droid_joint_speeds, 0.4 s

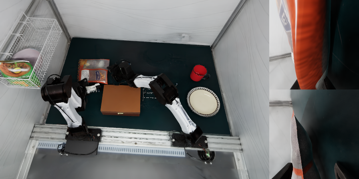R joints 47 148 102 21 -11 85, 440 205 38, 47 78 -41, -22 -35 -91, 66. L joints 13 107 10 72 9 94, 346 363 40, 92 6 -39, -39 -3 -92, 30. Camera -158 10 927, 46 2 -89, 6 -100 1

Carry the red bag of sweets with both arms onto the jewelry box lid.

[0.03, 0.37, 0.72, -0.35, 0.03, 0.02, 0.28, 0.00, 0.00, 0.00, -0.02, 0.01, 0.00, 1.00]
